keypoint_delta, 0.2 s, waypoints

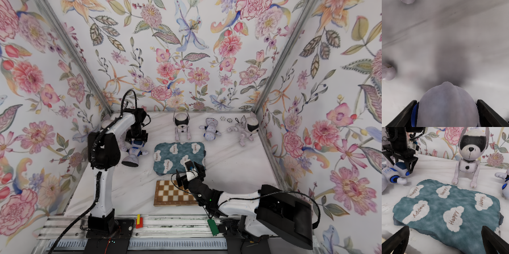R -24 680 296, -40 29 87, 90 -1 43, 96. L -339 749 495, -20 98 -7, 97 21 12, 77. Camera 796, 0 77 64, 100 0 0

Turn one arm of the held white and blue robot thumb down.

R500500499497499500506499502 L500460482461492491539508501
